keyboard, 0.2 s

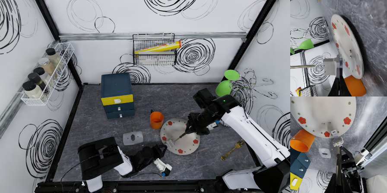R 212 655 334, -37 93 0, 19 8 -98, 9. L 113 804 312, 75 33 57, -41 91 0, 4. Camera 886, 1 77 64, 100 -1 0

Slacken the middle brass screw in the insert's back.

R> a2 f6 w1 x9 L> x4
